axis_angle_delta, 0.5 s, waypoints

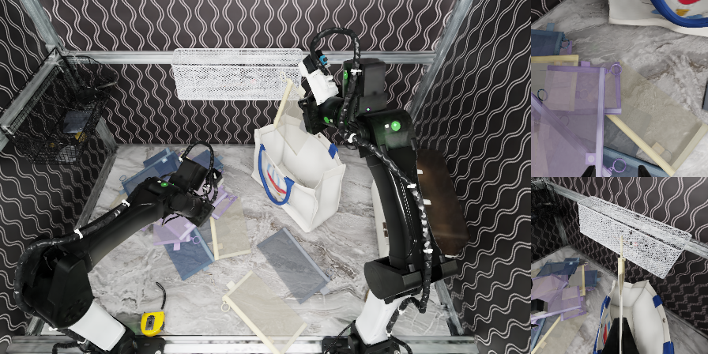R 421 -142 468, 78 49 -39, 57 -82 11, 2. L 343 126 141, 40 -15 -90, -59 -80 -13, 40. Camera -129 -55 885, 63 0 -78, 0 -100 0

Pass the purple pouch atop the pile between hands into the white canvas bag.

right position: 1.2 -0.2 0.8; rotation: -0.03 -0.93 -0.37 3.2; gripper: 0.0
left position: 1.1 3.1 -1.7; rotation: 0.51 0.86 -0.01 10.7
